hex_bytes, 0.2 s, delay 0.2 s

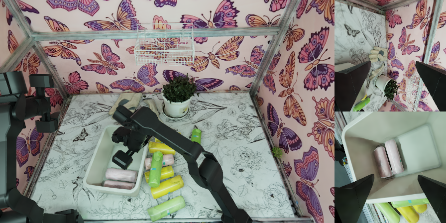R -156 709 349, -34 93 -14, 41 28 87, 81. L -400 508 472, 0 62 78, 2 -78 62, 86. Camera 883, -1 77 63, 100 1 0

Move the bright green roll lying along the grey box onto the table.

7C380F7C07E48348D810F800800800800800800014
